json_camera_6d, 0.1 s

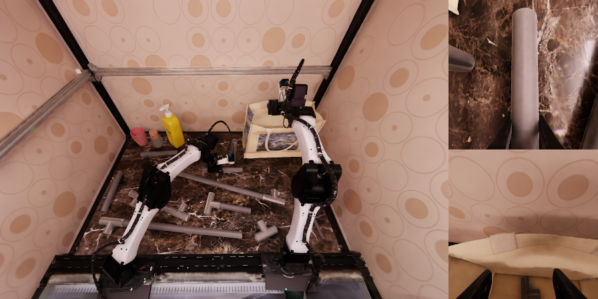R 247 -216 798, -11 -39 92, 99 -8 9, 65. L -16 109 898, 47 52 71, 3 80 -60, 26. Camera 795, 1 -64 -77
{"right": {"position": [0.247, -0.216, 0.798], "rotation": [-0.039, -0.919, -0.392, 0.993, -0.079, 0.086], "gripper": 0.065}, "left": {"position": [-0.016, 0.109, 0.898], "rotation": [0.881, -0.307, -0.360, 0.034, 0.800, -0.600], "gripper": 0.026}}

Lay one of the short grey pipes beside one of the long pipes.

{"right": {"position": [0.247, -0.216, 0.798], "rotation": [-0.039, -0.919, -0.392, 0.993, -0.079, 0.086], "gripper": 0.066}, "left": {"position": [-0.003, 0.100, 0.888], "rotation": [0.850, -0.332, -0.410, 0.029, 0.805, -0.592], "gripper": 0.000}}
